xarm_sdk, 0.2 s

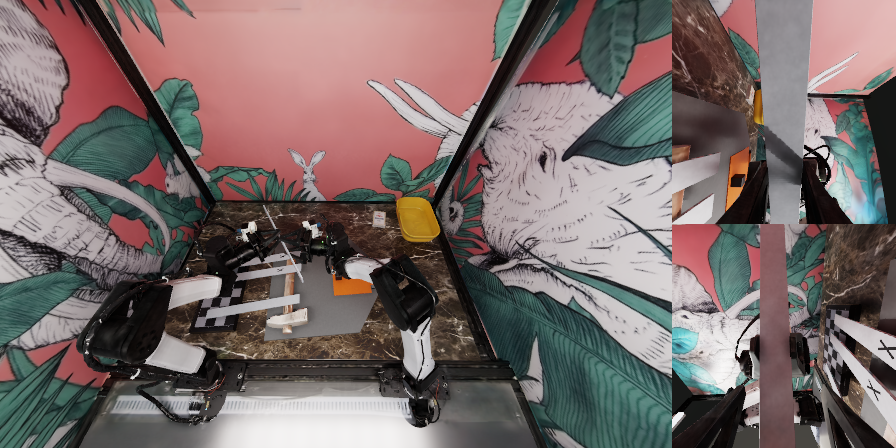R 350 109 199, 6 100 -3, -5 -3 -100, 70. L 385 143 201, 63 -77 -1, 3 0 100, 30. Camera -43 -67 796, 64 1 -77, 3 -100 1
right.set_servo_cartesian([350.1, 108.8, 198.6, -91.9, 2.9, -3.4])
right.set_gripper_position(655)
left.set_servo_cartesian([384.7, 143.0, 201.4, 90.9, 1.4, 39.4])
left.set_gripper_position(277)

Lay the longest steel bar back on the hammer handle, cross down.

right.set_servo_cartesian([353.8, 112.2, 204.0, -90.9, 1.0, -4.4])
right.set_gripper_position(656)
left.set_servo_cartesian([384.8, 143.1, 198.5, 91.2, 1.6, 40.0])
left.set_gripper_position(0)
